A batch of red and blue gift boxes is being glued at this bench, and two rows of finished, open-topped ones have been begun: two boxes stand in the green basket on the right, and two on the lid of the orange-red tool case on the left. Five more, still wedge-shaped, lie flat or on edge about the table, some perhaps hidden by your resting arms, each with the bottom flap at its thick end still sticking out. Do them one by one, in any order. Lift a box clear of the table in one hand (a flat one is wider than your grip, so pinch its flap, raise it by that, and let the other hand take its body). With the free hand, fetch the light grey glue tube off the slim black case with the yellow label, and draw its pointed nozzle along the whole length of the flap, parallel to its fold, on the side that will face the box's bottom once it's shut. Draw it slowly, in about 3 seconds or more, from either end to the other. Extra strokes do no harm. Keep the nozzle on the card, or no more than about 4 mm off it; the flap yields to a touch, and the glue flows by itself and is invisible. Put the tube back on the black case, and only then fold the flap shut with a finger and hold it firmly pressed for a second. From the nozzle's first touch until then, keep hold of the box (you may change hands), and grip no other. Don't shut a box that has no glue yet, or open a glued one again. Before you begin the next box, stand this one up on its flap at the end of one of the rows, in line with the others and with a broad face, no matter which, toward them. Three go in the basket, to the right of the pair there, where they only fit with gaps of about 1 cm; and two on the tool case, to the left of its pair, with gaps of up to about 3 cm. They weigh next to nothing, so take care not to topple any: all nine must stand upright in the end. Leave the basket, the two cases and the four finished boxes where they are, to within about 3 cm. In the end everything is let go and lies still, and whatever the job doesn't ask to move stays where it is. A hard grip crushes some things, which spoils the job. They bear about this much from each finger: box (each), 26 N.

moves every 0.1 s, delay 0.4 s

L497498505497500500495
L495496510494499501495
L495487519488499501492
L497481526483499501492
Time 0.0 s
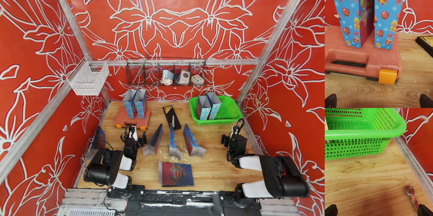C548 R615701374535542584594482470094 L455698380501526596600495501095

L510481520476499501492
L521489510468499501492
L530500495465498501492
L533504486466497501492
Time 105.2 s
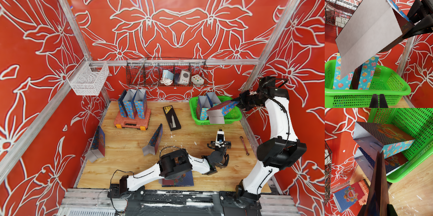C548 R604647398463573557541568439024 L585669365523476594592475471000

R510516500491504499500 L519485489508506501500
R510515500492504499500 L518485489508506501500
R509513499493504499500 L516487489507506501500
R508513498493503499500 L514488489506505501500
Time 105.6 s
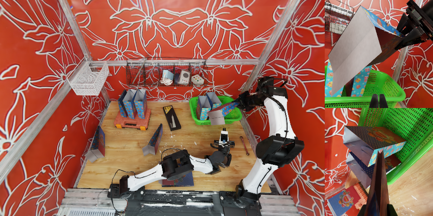C548 R606650398466577554541564435024 L589666365523472593592475470000

R508512499493503499500 L513489490505505501500
R507511499494503500500 L512489490505505501500
R506510499495503500500 L511490490505505501500
R505509498495503500500 L510491490505505502500
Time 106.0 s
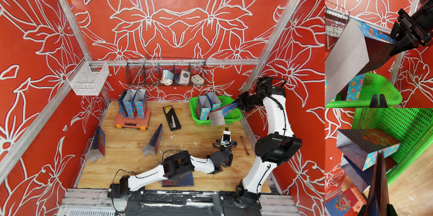C548 R607652399468580551542560432024 L591665365524469592591476468000

R505509497495503501500 L510492490504505502500
R505508497495502501500 L509491490504505501500
R504508498495502501500 L508492491503504501500
R502507498496502501500 L506493492503503500500
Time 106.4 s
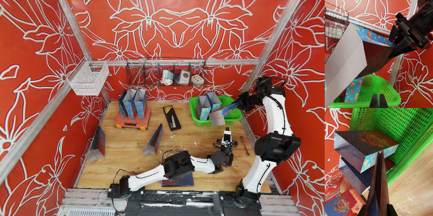C548 R608653399469581550542559431024 L592665365524468591591475467000

R502505499497502500500 L504495495
R502502499 L501498498
hold
L499503502
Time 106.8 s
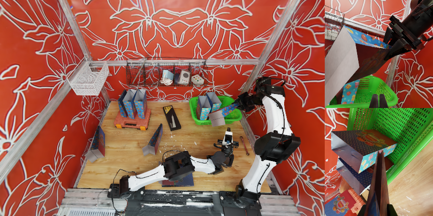C548 R608655399469582548541557429024 L594663362528465589590477463000

L499503502
L499502501
L498500501
L498499501
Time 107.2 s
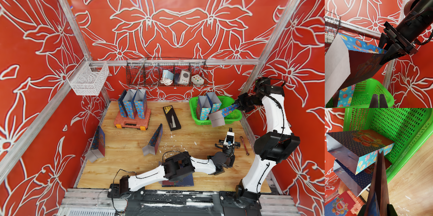C548 R609656398470583547540556427024 L595662362529464589590478462000

L498499501
hold
hold
hold
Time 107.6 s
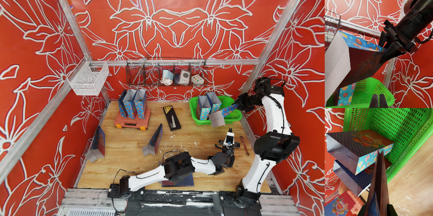C548 R609655399470583547540556427024 L595663362529464589590478462000

L497498504
L495497507
L492494512499499501500
L489490516
L484482518
L480472517
L476466511502501496500
